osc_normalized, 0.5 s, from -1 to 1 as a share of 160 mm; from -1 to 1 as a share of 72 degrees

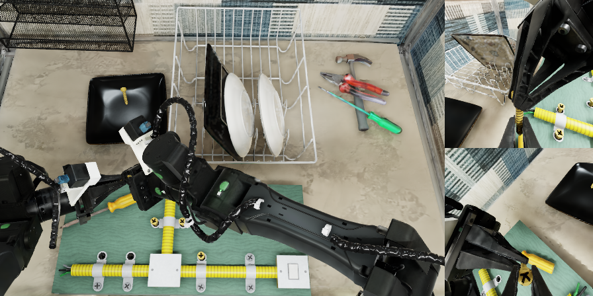R 270 143 206, 36 73 -58, 65 -64 -40, 14. L 265 172 180, 39 -89 -23, -92 -38 -9, 7. Camera 14 -6 881, 42 -3 -91, -3 -100 2

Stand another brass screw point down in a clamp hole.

[0.000, 0.000, 0.000, 0.000, 0.000, 0.000, 1.00, 0.000, 0.006, 0.000, -0.001, 0.004, 0.000, 0.53]
